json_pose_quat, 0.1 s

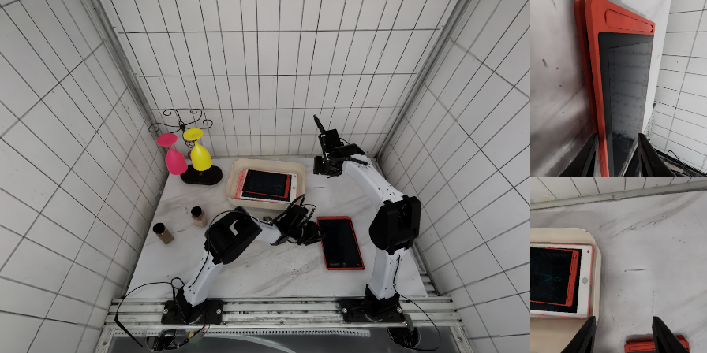R 481 -187 200, 51 -1 -86, -9 -99 -4, 50. L 260 -174 33, 2 -87 -49, 1 -49 87, 34. Camera -119 51 892, 63 0 -77, -1 -100 -1
{"right": {"position": [0.481, -0.187, 0.200], "rotation": [0.007, -0.963, 0.050, -0.264], "gripper": 0.050}, "left": {"position": [0.260, -0.174, 0.033], "rotation": [0.502, 0.865, 0.010, 0.004], "gripper": 0.034}}

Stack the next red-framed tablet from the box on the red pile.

{"left": {"position": [0.258, -0.161, 0.066], "rotation": [0.501, 0.865, 0.004, -0.004]}}
